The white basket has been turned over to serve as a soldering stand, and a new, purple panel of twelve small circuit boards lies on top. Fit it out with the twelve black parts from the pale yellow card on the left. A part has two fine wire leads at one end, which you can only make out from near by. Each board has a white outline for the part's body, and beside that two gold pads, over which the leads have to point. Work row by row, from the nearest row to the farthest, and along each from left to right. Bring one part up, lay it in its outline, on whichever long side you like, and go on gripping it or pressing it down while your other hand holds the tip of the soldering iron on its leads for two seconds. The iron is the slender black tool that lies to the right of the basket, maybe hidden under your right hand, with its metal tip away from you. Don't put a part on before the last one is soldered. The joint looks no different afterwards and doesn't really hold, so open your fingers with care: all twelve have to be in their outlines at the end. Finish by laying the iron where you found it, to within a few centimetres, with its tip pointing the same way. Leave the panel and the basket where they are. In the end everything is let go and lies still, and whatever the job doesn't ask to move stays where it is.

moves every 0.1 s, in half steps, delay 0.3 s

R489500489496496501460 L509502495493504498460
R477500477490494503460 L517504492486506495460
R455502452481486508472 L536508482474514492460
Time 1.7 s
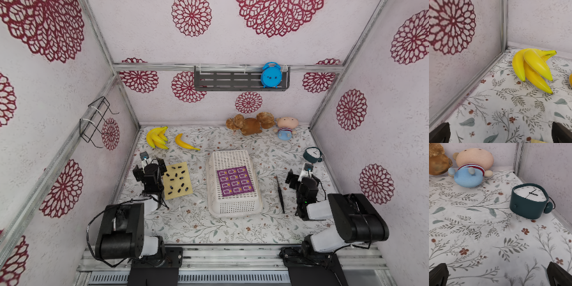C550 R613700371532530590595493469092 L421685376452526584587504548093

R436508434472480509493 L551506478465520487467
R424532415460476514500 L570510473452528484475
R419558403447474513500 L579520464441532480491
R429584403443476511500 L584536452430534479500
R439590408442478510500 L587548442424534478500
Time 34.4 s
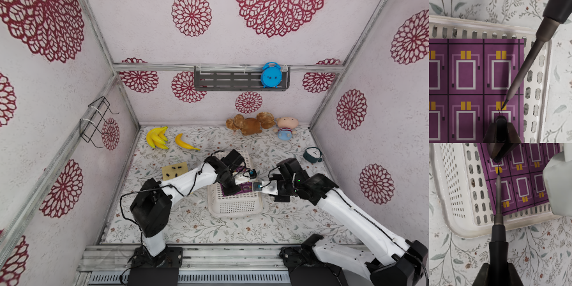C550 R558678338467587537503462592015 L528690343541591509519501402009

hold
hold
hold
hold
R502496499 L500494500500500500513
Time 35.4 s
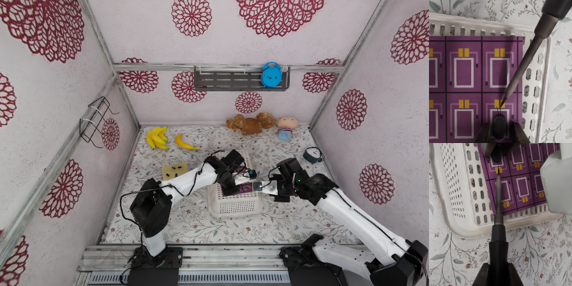C550 R558678338467587537503462592015 L527690342540591508519501402022

R546458494 L502452506
R555456493501494502490 L495442506
R562462492498492501490 L461438518502496496500
R561470490498488501490 L428440528502494496500
R553476489497484502490 L385458544500492497500
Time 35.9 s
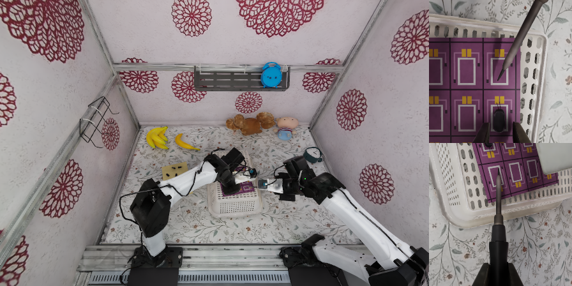C550 R565675339469587539507461592015 L527687343539592508519501402022

R543478487497482502490 L363472551500494497500
R526478488498482504490 L354496548499496498500
R513480487498482504490 L354514540496500498500
R500486487498484504490 L360530535496502498500
R493490488498486504490 L367538535498504497500
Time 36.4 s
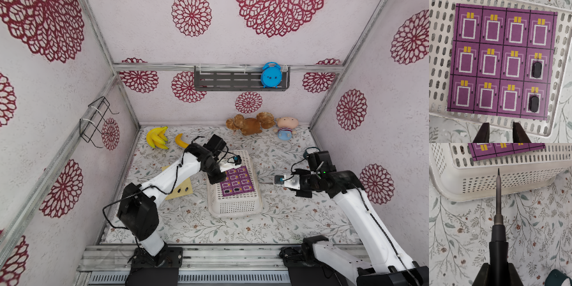C550 R580671341471587540508461592015 L505678353538591515530502405022

R490490487498490504490 L372552531499506496500
R490490490498492504490 L378562532501506494500
R493490491498494504490 L386574533502506493500
R491490492498494504490 L395584538502506493500
R492490493498494504490 L418590538502506493500
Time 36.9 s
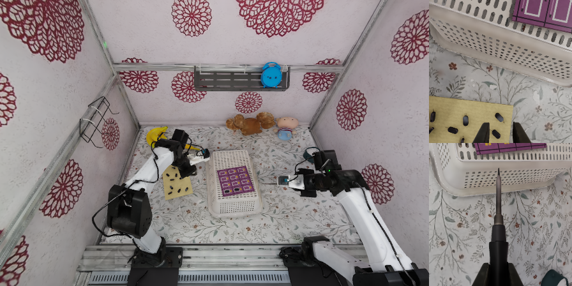C550 R581671340469587539505461592015 L477684361535592515538500408022

R496494495 L435592538504506492500
R498498497 L471586531504506492500
L494580528507506492500
L512560521507506492500
L516546518507506492500
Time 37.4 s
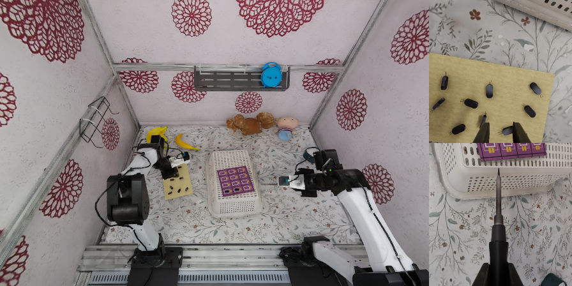C550 R580669339467587537503461592015 L455700367535593514542498409022

L517528512504506492500
L518520506502504493500
L516516501499504493500
L513516497498504491500
L514516495497504492500
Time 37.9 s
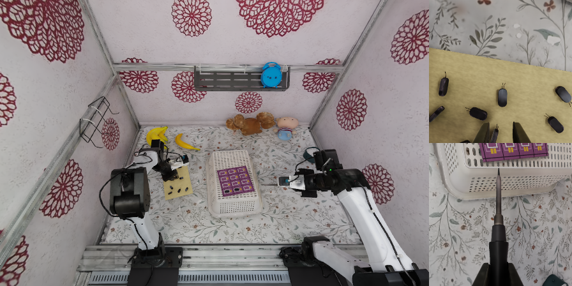C550 R580669339466587536502462593015 L454709371534592517542501409022

L512516493497504492500
L509514493497504492500
L506508495
L504502499
hold
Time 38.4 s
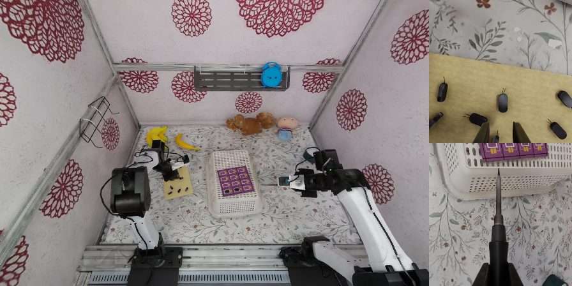C550 R580669339466587536502462593015 L455710371536592516541500409022

hold
hold
hold
L501504502
L505510504
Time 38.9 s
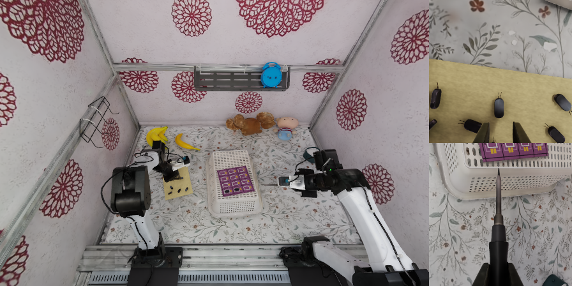C550 R580669339466587536502462592015 L456711371539591516540499408022

L509518505
L512524509
L512526509
L509524508
L503518508
L502512506
L502506506
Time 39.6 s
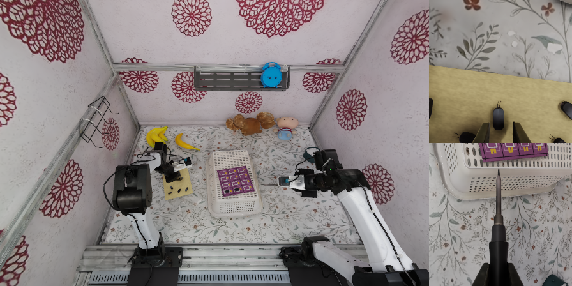C550 R580669339466587536502462592015 L458715371539591515538499408022

L501504504
hold
hold
hold
hold
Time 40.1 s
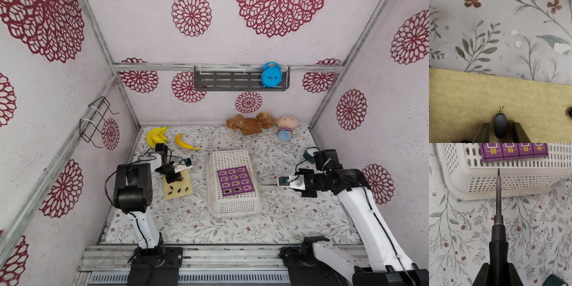C550 R580669339466587536502462592015 L458716372539591516538499408022

hold
hold
hold
hold
hold
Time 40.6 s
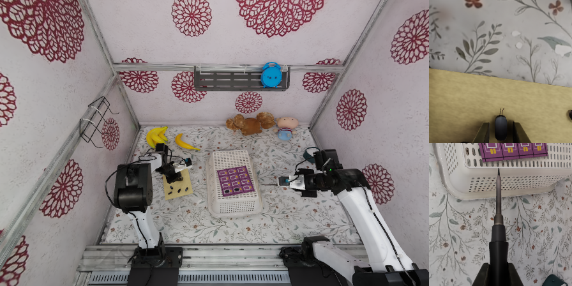C550 R580669339466587537502462592015 L458717372539591516539499408022

L497502500500502503486
L497502500500502503486
L497502500501502502492
hold
hold
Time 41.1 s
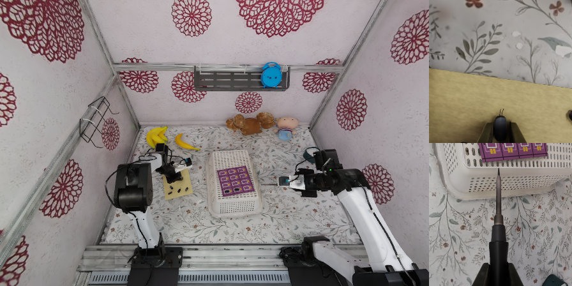C550 R580669339466587537503462592015 L458717372539591515540498408009

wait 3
L497488500
L497476500
L499450498
L502424499501502502500
L519390495503504500500
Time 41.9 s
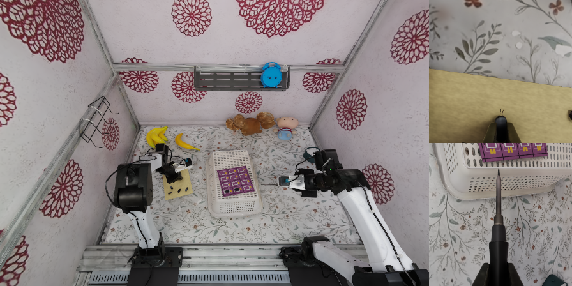C550 R580669339466587537503462592015 L458717372539591515539499408009

L538364490507508499500
L573356473506510498500
L596360458500508497500
L616376447498506497500
L623388443495502496500
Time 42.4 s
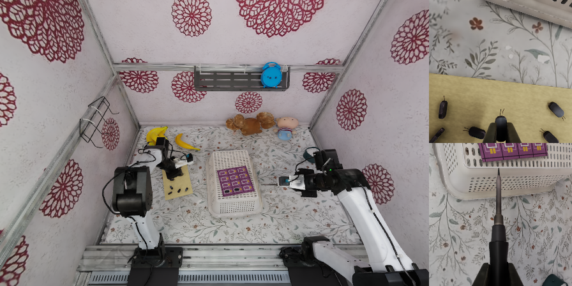C550 R580669339466587537503462592015 L463702372538591516534502406009

R497502500 L627408439496500498500
R494504499 L630422439496498498500
R490510500 L634442438498496497500
R484514499 L637454441500494497500
R479522499 L635464445502492496500
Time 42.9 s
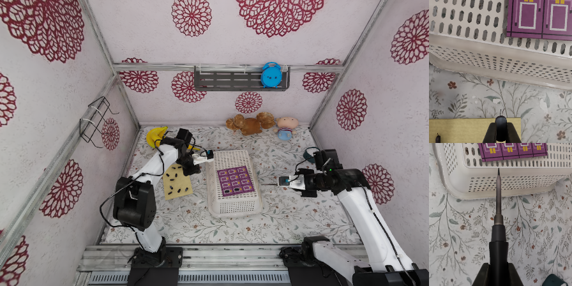C550 R580669339467587537503462592015 L487686363539591511524501403009

R476530498 L635466455505492494500
R479530499 L626474470505492494500
R480528500 L621488479504490495500
R486522501 L604500490504490495500
R488522501 L593504496504490492500
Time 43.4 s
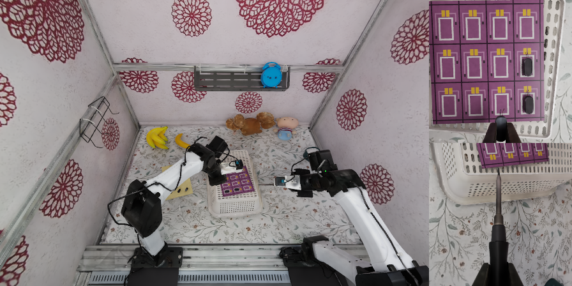C550 R576672340466587536502462592015 L518681347539592506516500401009

R490518500 L576506507504490492500
R492516499 L567506514505490491500
R496514498 L550502519505490491500
R499512496 L540496519505492491500
R501512494 L529486518505494491500
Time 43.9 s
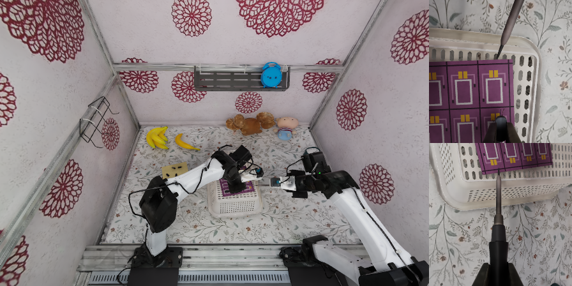C550 R574674341466587537503461592015 L533686343537593505515500401009

R501512494 L525480516505494491500
R501512494 L520478512505496491500
R501510494 L519478511504496492500
R499504496 L517478512504496492500
L516478511504496492500
